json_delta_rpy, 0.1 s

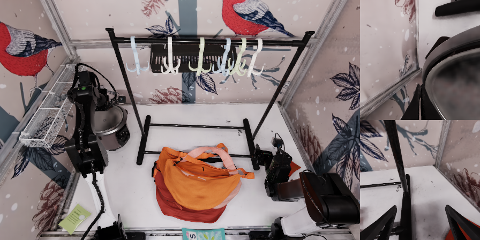R 360 -345 98, 95 -21 -25, -21 -98 0, 90. L 565 422 208, 63 -1 -78, -78 0 -63, 0. Camera -131 62 882, 65 0 -76, -1 -100 -1

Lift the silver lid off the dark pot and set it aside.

{"left": {"position": {"x": -1.9, "y": 0.1, "z": -3.8}, "rotation": {"roll": -0.1, "pitch": 0.4, "yaw": -0.2}}}
